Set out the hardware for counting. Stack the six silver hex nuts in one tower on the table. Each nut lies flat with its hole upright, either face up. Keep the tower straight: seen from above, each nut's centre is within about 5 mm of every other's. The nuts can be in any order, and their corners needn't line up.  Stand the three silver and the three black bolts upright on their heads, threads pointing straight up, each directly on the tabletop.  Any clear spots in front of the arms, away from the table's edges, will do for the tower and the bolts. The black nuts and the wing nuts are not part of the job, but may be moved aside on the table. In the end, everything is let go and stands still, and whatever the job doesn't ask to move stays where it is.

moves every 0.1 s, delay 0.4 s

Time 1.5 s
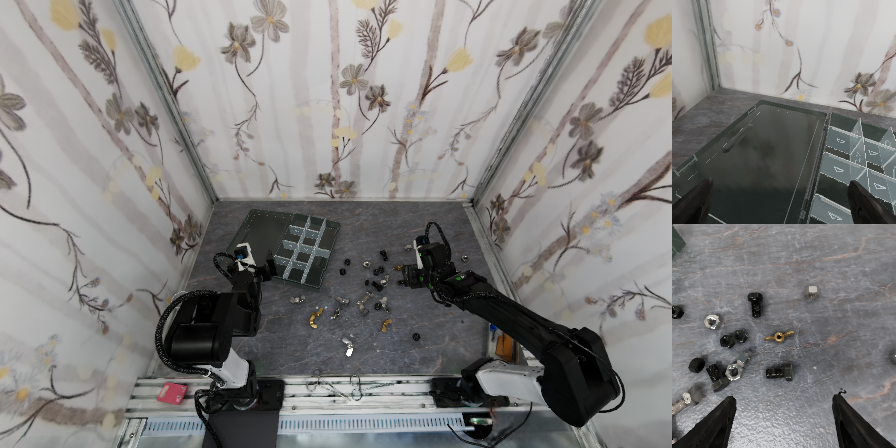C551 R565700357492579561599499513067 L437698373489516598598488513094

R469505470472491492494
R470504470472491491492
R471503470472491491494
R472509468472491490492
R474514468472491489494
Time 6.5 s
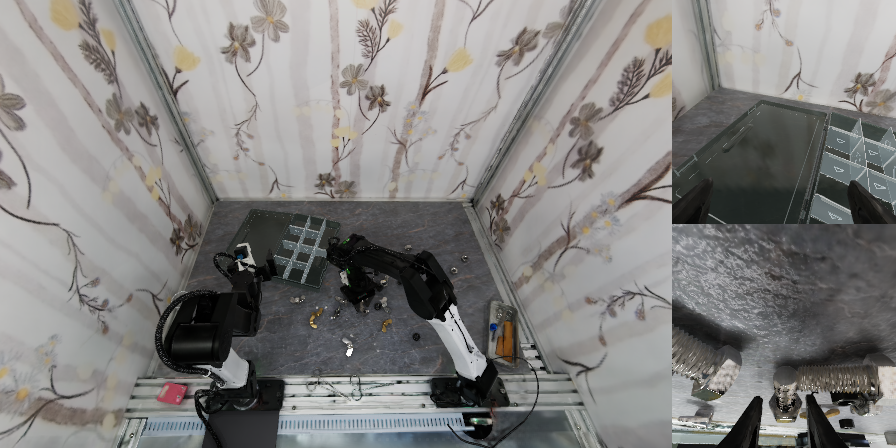C551 R526726337519592467588499548029 L437698373489516598598488513094

R501502500
hold
hold
hold
R501500500
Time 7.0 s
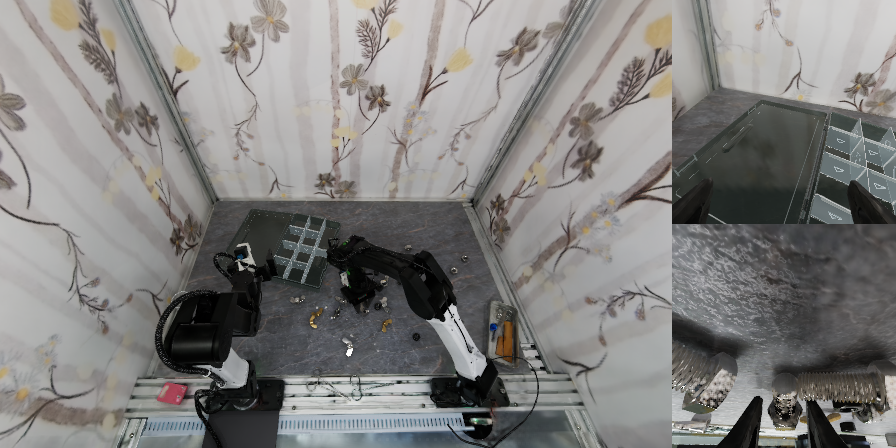C551 R527727336519592467588499548029 L437698373489516598598488513094

R501501501
R501502501
R501503501
R501503501
hold
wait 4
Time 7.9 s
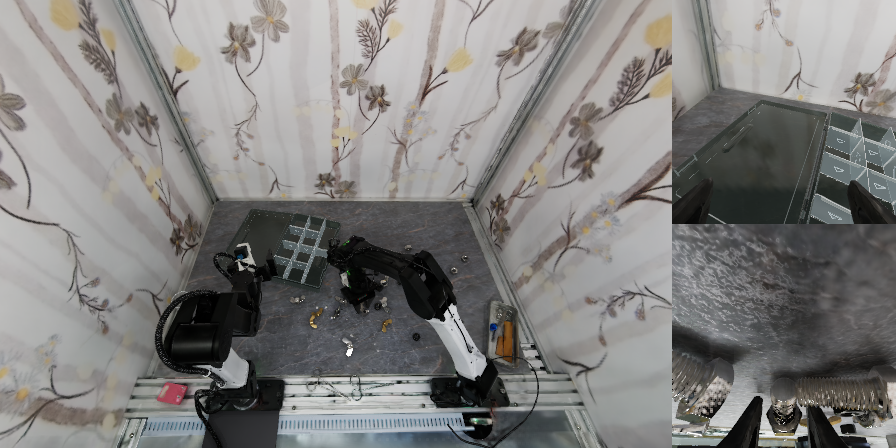C551 R527728336519592466588499548029 L437698373489516598598488513094

hold
R500500500500499500472
R500500500500499500472
R500500500500500500486
R500499500500500500486
R500500500500500500486
R500492500
R500485500
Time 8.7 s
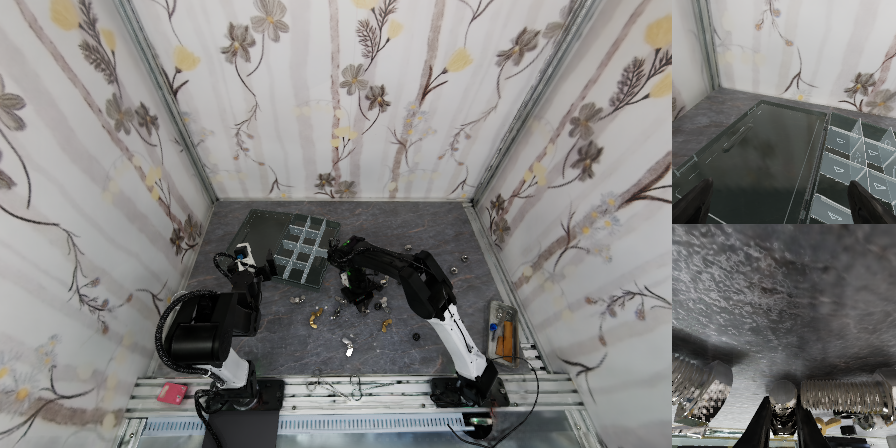C551 R527728337519592466588499548015 L437698373489516598598488513094

R499473499504500502490
R498461499507500504490
R502450508514501507490
R508441519520502511490
R512445531523502512490
R514455542525502512490
R513470541521501510490
R514481542521500509490
